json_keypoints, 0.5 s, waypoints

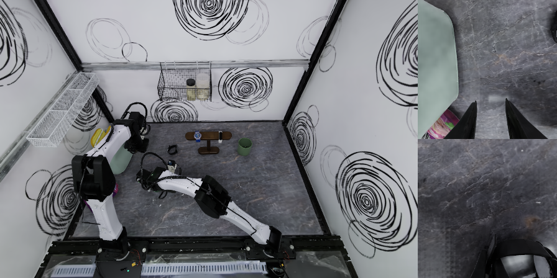R 298 133 15, 47 -13 -87, -24 -97 2, 8. L 429 296 130, 22 14 -97, -7 -99 -16, 35. Camera -137 -53 882, 65 -1 -76, -2 -100 0
{"right": {"points": [241.4, 149.2, 120.3, 301.0, 146.9, 15.2, 294.3, 120.0, 15.6]}, "left": {"points": [402.4, 279.1, 246.2, 426.7, 268.9, 126.0, 430.5, 322.8, 134.6]}}

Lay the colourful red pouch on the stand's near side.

{"right": {"points": [257.8, 109.2, 169.6, 313.6, 107.2, 62.9, 308.1, 87.9, 62.3]}, "left": {"points": [384.0, 272.9, 231.9, 401.2, 277.6, 109.2, 403.1, 337.3, 127.7]}}
